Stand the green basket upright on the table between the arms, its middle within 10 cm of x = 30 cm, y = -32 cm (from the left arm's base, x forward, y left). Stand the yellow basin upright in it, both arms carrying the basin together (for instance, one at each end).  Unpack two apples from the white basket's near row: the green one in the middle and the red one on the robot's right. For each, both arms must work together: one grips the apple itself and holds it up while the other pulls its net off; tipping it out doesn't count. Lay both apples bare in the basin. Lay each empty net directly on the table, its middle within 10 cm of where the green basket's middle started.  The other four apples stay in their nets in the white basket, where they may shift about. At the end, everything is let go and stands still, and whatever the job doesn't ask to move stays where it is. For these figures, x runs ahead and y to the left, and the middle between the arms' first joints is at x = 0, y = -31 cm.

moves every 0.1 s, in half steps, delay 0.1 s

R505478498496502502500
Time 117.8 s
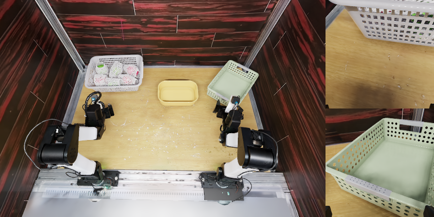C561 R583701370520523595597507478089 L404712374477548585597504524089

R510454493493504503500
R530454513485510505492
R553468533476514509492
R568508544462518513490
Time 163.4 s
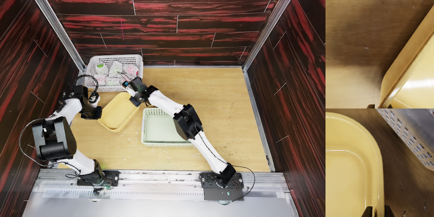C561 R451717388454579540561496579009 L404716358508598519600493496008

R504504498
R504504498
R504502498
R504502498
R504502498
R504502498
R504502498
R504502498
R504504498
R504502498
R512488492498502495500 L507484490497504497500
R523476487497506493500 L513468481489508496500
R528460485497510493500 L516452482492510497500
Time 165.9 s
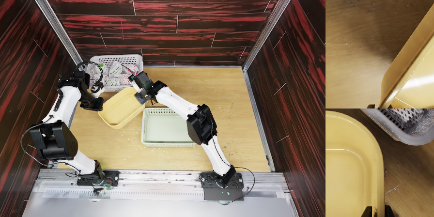C561 R466697380463581546574495568009 L414695358511599512597492477008

R556452488510530507500 L540460506513516499500
R559462480508530507500 L545464506513520499500
R555464481505530506500 L540466506511516499500
R563462478506532504500 L545466508512518497500
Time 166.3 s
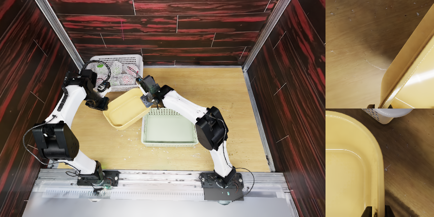C561 R475695375468580550580494560009 L422694358513599511594491468008

R566466476504532505500 L550466508512520497500
R560472477504530505500 L543470507510518498500
R567472474504532505500 L547470507510520498500
R572476469503534503500 L554472508510522498500
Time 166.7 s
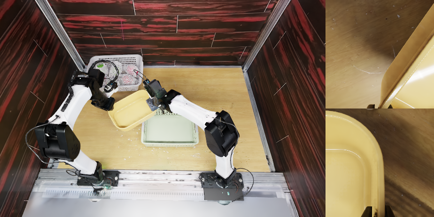C561 R484694370473580553585493553009 L429693357514598511591492460008

R561480474502532504500 L545476508510518498500
R567480469501534502500 L550478508507520497500
R572484465499536503500 L555480510507522497500
R565486470499532503500 L548480509507518497500
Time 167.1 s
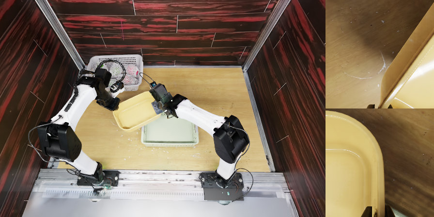C561 R492693365477580556589493545009 L436692357515598511587492452008

R570484466501534502500 L552478509507520497500
R575486461501536502500 L558478506507522497500
R564486466499532503500 L547480507505518498500
R568486462498534501500 L553480506505520498500
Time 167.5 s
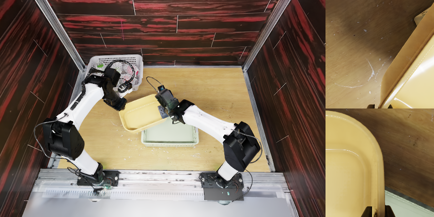C561 R501693359483579558593493536009 L445692357516598509582492443008

R573488458498536501500 L559480504505522496500
R564492462498532501500 L547484503505518496500
R570492455498534501500 L554482502505520496500
R572492451498536501500 L559482499505524496500
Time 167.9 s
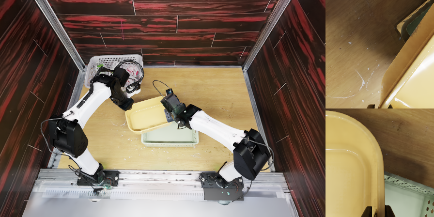C561 R509693354489579560596493527009 L453692357517598508576492436008

R586494443498540501500 L572482500503528497500
R593492438497542499500 L579482499503528497500
R569492453497534499500 L554482497503520497500
R562494454497532499500 L547484496501518497500
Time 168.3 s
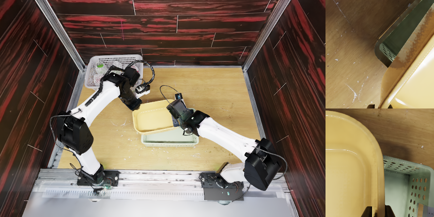C561 R519693347497579561599492515009 L464692357518598507568492427008

R557496456497530499500 L543484493501518497500
R562496454497532499500 L548484495501520497500
R551494463497528499500 L533484496501514497500
R541494470498522501500 L528484498501512497500
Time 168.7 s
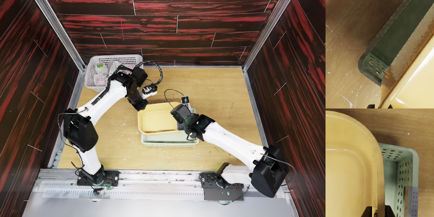C561 R525693342502579561599492507009 L471692357519598505562492422008

R534494473498520501500 L525484497501510497500
R532494474498518501500 L528484498501510497500
R530492475498516501500 L524482500502508495500
R527492477499514503500 L523484498502508495500
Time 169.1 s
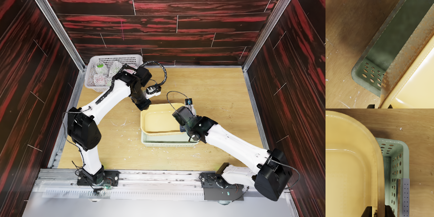C561 R528693340504579561600492503009 L475692357519598504558493419008

R522494477499512503500 L523484498502508495500
R522492477499512503500 L524484500502508495500
R520490477499512503500 L525484502502508495500
R515492480499510503500 L518484501502506495500
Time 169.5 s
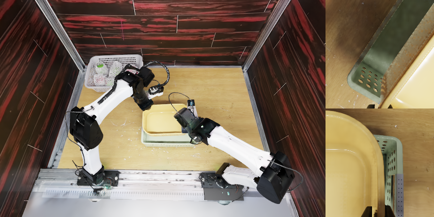C561 R530693338506579561600492501009 L477692356519598504556493418008

R510492484499508503500 L513484500502504495500
R509492485499508503500 L509486500
R507492486499508503500 L509486500
R507492486499508503500 L509486500
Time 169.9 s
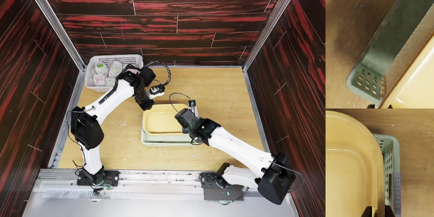C561 R531693337506579561600492499009 L478692357519598504555493417008

R508492488499506503500 L507486501
R505494491499506503500 L505486502
R502496495 L505488502
L503490503
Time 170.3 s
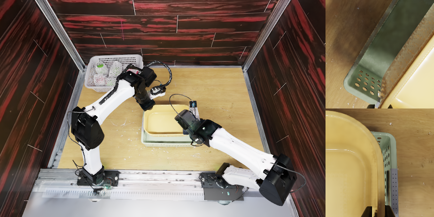C561 R532692336507578562600492498009 L479691356519598504554493416008

L502492504
L502494504
L502496504
L502496504
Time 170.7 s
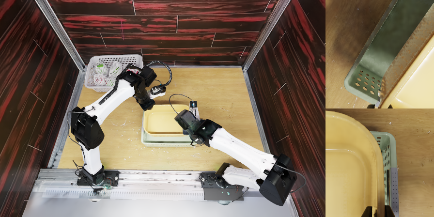C561 R532691336508579561600493497009 L479691356520598505554493416008

L502496504
L502496504
L501496502
L501496502
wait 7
R499530507 L499526507
R499558512 L500554513
R498586510 L500582513
R499590507 L502588510
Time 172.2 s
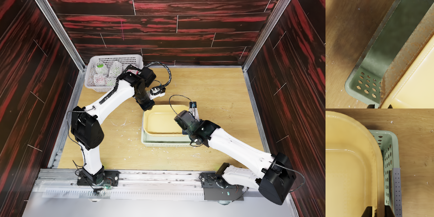C561 R531695336507579561600494496009 L479694357520598504554493416008

R502570504 L505570506
R503558503 L508558507
R505552502 L507554506
R505550502 L509554505
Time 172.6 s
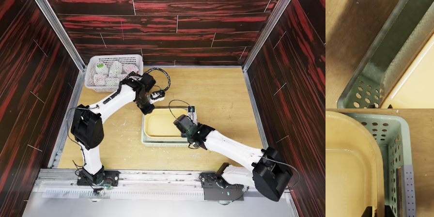C561 R531706337506579561600495496009 L478704357520598504554493416008

R506546499 L509552505
R506540499 L508546503
R506530499 L508536503
R505528498 L507534501
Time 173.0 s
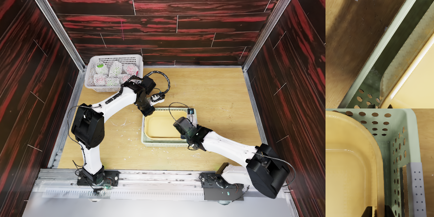C561 R531711337506579561600495496009 L478709357520598505554493416008

R507528497 L507534501
R507532497 L506536499
R507532497 L506538499
R507530497 L506536499
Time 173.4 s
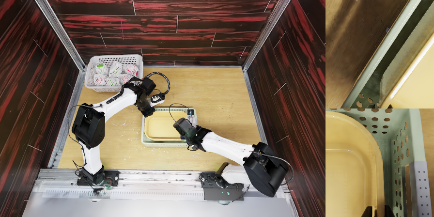C561 R531713337506578562600495496009 L478711358521598505554493416008

R507524497 L506530499
R506518495 L506524499
R506516495 L505522498
R506514495 L505520498
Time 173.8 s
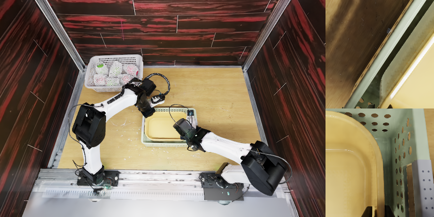C561 R531715337506578562600495496009 L478713358521598505554493416008

R506514495 L505518498
R505512496 L504514498
R503510497 L502510499
R504506498 L501508497
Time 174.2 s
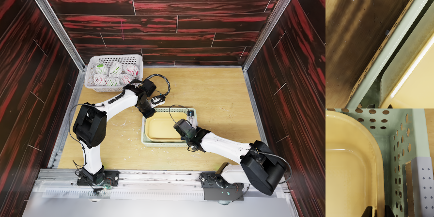C561 R531716337507579561600495496009 L479714358522598505553492416008

R504506498 L501508497
R502504499 L499508498
R502504499 L497506499
R504502498 L497506499
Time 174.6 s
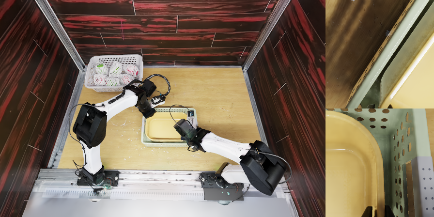C561 R531716337506579561600495496009 L479714358522598505554493416008

R504502500 L499506498
R504502500 L499506498
R504502500 L497506499
R504500498 L497504499
R504500498 L499504498
R504500498 L499504498
R504500498 L499504498
R504500498 L499504498
L499504498
L498502496
L498502496
R504500498499500498514 L498502496498500501514
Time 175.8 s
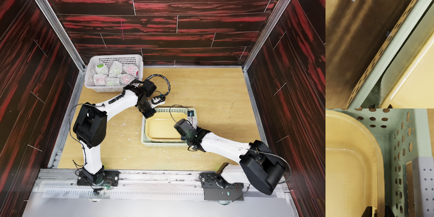C561 R531717337506579561600495496009 L479715358522597505554493416008

R504500498499500498508 L497502499498500501507
L495502494
R493492508504508514500 L484502494496500506500
R491492509504508514500 L482500495497500508500
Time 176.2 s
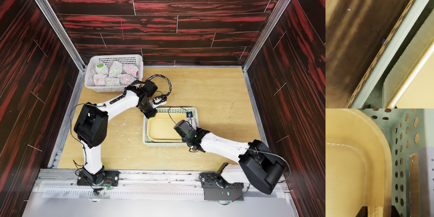C561 R533718336510580560599487501018 L482715358524597506553492415016

R491492509504508514500 L482500495497500508500
R491492509504508514500 L482500495496500506500
R490492507504508514500 L485500496498500505500
R488492508504506514500 L486500498498500505500
R490466511503504512500 L486470498
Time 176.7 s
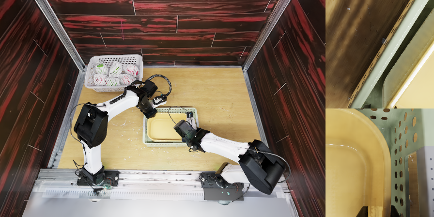C561 R533718336510580560599488500017 L482715358524597506553492415016

R488442517505504511500 L488442499
R489418520504502509500 L491416504
R485400529507502510500 L499402507504498498500
R491392533509500511508 L499418512503484497500
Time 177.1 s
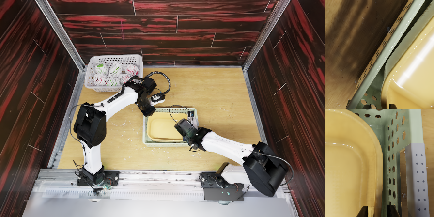C561 R535714334512582556599487498017 L478709359518598504555494417015

R492388535513500514508 L500436513502472495500
R503392531516498515519 L495458518501460493500
R513396529516498515515 L494468525502452490500
R502418528516498515508 L496474530506448489500
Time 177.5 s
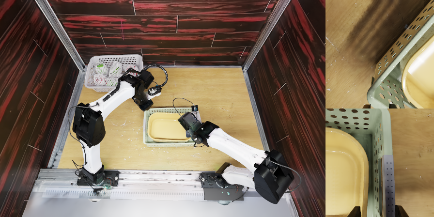C561 R539703335514583554599486497035 L473702362513599507567496426015

R485434529516496515500 L501474537508448488500
R471448533518494516500 L505474540509448487500
R467452535519496518500 L505474544511446486500
R466448540522498519500 L502482543509446487500
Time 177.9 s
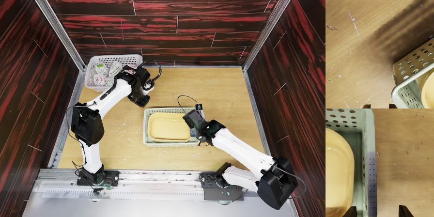C561 R542700334515584552599484498039 L468700368509599513584499446015

R466448540522498519500 L502486543509446487500
R469452538522498519500 L503488545511446486500
R475466531518500516500 L504486547513446485500
R483478521513500509500 L505484548515446484500
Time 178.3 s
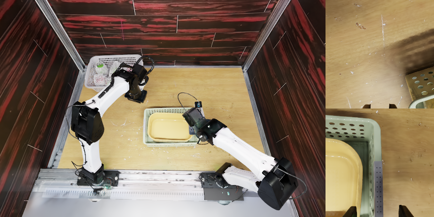C561 R540696337510582556599489498039 L462699373505598517596501471015

R487488515508500507500 L506482552515446484500
R493492508504500505500 L504482553517446484504
R495498504 L504482553517446484500
L503484549517446484500
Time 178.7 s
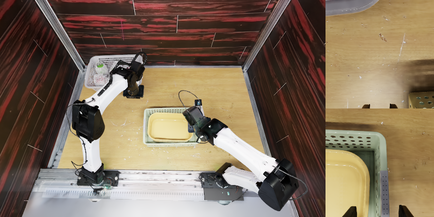C561 R538694339507580560600493498039 L458699380500597522600500498018

L504484551518446483500
L503484549518448483500
L502484552520448482500
L501484555521448484500
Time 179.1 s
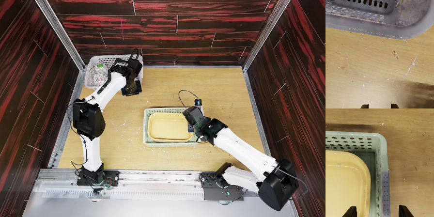C561 R538694339507580560600493498039 L453698385495596526597498525019

L501484555523446483500
L501484555523446483500
L500484553523446483500
L501482555525448482500
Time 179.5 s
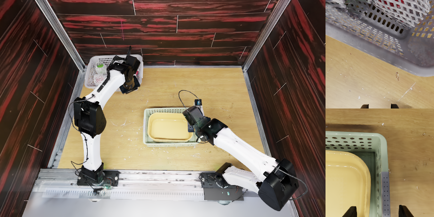C561 R538694339507580560600493498039 L448697392489595531586493550019

L500484553523448483500
L499484551525448482500
L497486552525448482500
L495488546523448483500
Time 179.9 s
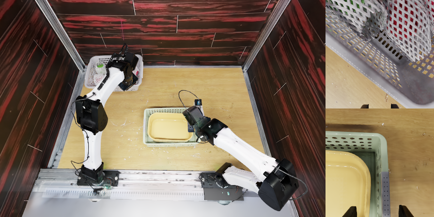C561 R538694339507580560600493498039 L444696399484592535570485570019

L496486548526448484500
L495486546526450484505
L496486544524450485505
L495490546523452483500
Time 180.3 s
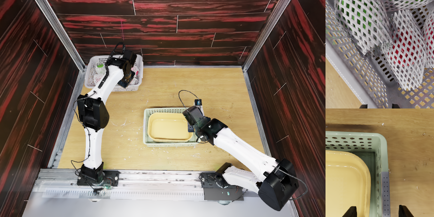C561 R538694339507580560600493498039 L439695405477589539548476584022

L496494544523456483500
L499500531518464487500
L506504523515476489500
L514506522511488491500
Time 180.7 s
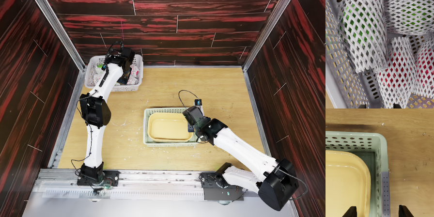C561 R538694339507580560600493498039 L434695410472587541528467590023

L518508520509494491500
L519510522509498491500
L520510524510500493500
L521508526512500492500
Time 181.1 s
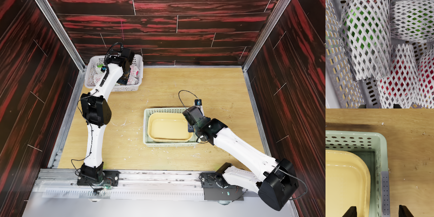C561 R538694339507580560600493498039 L433697411470587540523466591023

L522510525510500493500
L524512520507502492500
L525512517506502493500
L527502516507502492500
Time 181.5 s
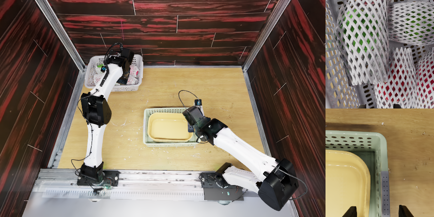C561 R538694339507580560600493498039 L432698412470586540522465591023

L527498516509502491500
L527496516510504493500
L527494516510504493500
L527496512508504494500
